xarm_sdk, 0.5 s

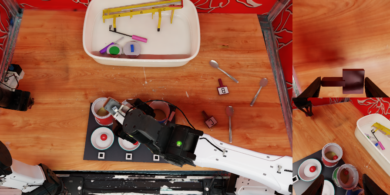R 209 70 199, 60 55 -58, 78 -58 25, 62. L 289 446 55, 24 -9 -97, -15 -99 5, 67. Camera -12 18 860, 38 -3 -93, 1 -100 3
right.set_servo_cartesian([208.8, 69.6, 198.8, 156.7, -50.8, 71.7])
right.set_gripper_position(602)
left.set_servo_cartesian([289.0, 445.7, 55.4, 177.0, -14.6, -7.6])
left.set_gripper_position(646)

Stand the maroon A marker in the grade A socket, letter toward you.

right.set_servo_cartesian([216.0, 78.7, 212.7, 151.2, -55.0, 75.4])
right.set_gripper_position(598)
left.set_servo_cartesian([254.7, 380.5, 88.0, 163.2, -17.6, -16.1])
left.set_gripper_position(249)
